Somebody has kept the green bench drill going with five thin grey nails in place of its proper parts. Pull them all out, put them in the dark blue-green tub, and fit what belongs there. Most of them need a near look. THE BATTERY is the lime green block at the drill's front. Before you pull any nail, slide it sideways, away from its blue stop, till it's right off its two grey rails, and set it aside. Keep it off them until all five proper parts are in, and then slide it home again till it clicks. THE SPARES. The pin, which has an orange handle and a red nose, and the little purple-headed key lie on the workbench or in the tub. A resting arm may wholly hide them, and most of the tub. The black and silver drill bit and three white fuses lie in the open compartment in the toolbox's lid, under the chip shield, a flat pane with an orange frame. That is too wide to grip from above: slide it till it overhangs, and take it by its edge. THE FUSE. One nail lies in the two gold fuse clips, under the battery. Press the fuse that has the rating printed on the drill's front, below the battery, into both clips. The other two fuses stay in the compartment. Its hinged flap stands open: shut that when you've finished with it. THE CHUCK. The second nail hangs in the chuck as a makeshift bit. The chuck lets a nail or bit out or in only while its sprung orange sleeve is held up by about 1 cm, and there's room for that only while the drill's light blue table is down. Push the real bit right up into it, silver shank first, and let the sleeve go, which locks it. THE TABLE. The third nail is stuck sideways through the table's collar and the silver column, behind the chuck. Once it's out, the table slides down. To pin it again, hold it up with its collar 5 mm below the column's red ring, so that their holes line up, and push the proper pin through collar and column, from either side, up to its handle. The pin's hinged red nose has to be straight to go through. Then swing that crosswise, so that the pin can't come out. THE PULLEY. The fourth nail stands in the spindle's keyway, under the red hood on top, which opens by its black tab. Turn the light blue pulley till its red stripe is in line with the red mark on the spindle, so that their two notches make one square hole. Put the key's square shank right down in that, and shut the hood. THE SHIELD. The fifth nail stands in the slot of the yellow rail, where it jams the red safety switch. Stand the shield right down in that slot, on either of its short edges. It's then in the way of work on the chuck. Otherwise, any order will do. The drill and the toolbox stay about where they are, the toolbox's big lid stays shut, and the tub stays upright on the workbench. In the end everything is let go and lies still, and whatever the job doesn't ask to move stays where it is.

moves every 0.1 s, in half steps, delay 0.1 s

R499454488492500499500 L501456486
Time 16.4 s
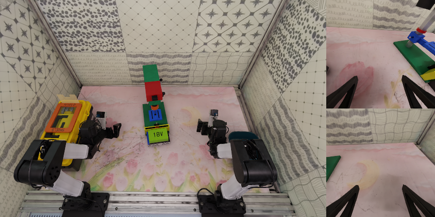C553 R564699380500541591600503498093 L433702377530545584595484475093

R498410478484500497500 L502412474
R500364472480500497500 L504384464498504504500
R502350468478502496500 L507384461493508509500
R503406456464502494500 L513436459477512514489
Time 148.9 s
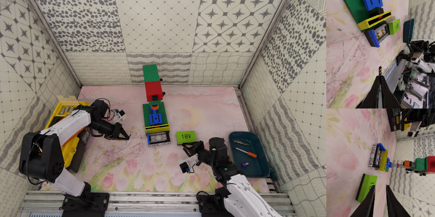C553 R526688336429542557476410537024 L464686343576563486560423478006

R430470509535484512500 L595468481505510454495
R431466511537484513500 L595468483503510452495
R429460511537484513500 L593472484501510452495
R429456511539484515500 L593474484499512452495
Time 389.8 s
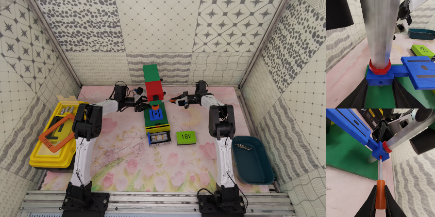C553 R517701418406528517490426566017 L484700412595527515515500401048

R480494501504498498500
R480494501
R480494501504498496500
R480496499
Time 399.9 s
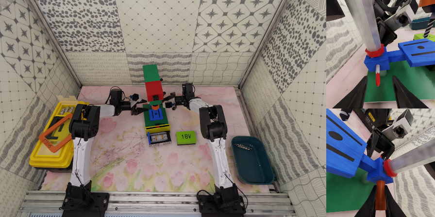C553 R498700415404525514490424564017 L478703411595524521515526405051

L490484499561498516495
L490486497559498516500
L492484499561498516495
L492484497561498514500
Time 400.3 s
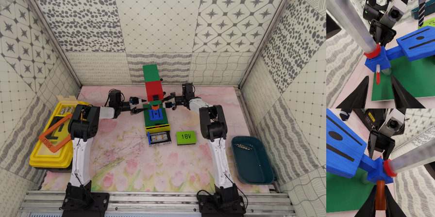C553 R498700415404525514490424564017 L477703412594522528514550414046

L494484496561498514494
L496484496561498514500
L496486496545498513500
L498490494531498512500
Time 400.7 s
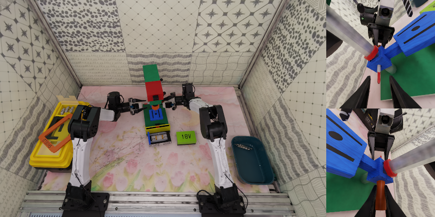C553 R498700415404525514490424564017 L476701412593517533512570430040

L497496492517498509500
L495500490511498509500
L495502490507498508500
L495502488505498508500
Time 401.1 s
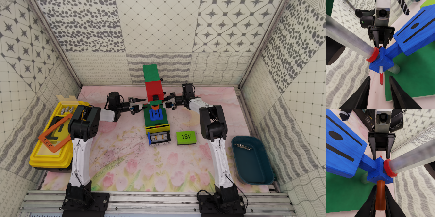C553 R498700415404525514490424564017 L476701412593516534511575434040

L497500492502498506500
L498498496
L500500498
L500506498
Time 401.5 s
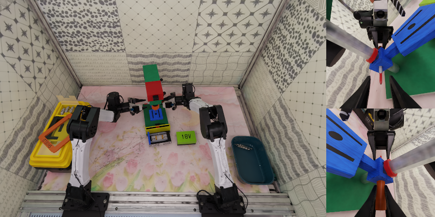C553 R498700415404525514490424564017 L476700412592518535510577437040

L500508496
L500504498
hold
hold
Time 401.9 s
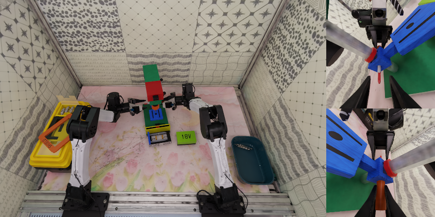C553 R498700415404525514490424564017 L476701411592519535509576435040

hold
R492500497500498500500 L502506496500500500495
R485498491500496500500 L503510492500500500495
R485498491 L503510492500500500492
R485498491 L504510494502500500490
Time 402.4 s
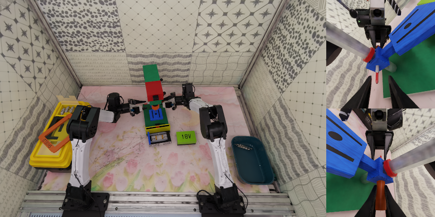C553 R498700415404525514489424564017 L476702410592519534509575434034

R485498493 L502508494504500500490
R485498493 L500508496504500500492
R492500495 L501512492502500498490
R496500498502498500500 L503518488500502498490
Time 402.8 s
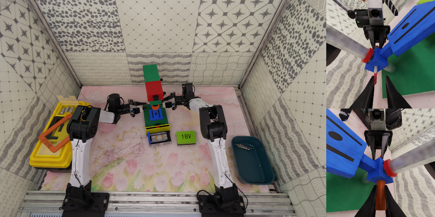C553 R498700415404525514489424564017 L476702410591518536510577437019

R500500502500500500500 L505524484496502498493
L505528482492504501500
L505528482490504501500
L505530484488504501500
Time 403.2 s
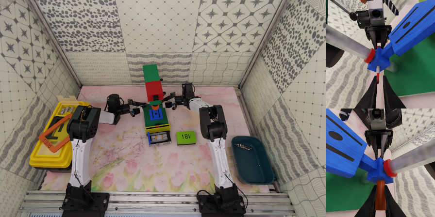C553 R498700415404526514489424564017 L476701411591516538511579440013

L505530484488504501500
L505530482488504501500
L505530482488504501500
L505528484488504501500
L505528484488506501500
L505528484488506499500
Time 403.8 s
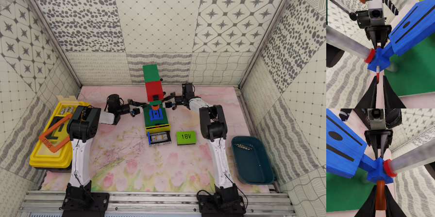C553 R498700415404526514489424564017 L476701411591516538511580440013

L505526484488506499500
L505526486488504499500
L505524486490504501500
L505524486490506501500
L505526486490506501500
L505526486490506501500
L505526486490506501500
L505524486490504501500
L505524486490504501500
L505524486490504501500
L505524486490504501500
R492500497500498500500 L501514492490506499500
R483498491500496500500 L496504500490508497500
R479498487500494500500 L496494502492510495500
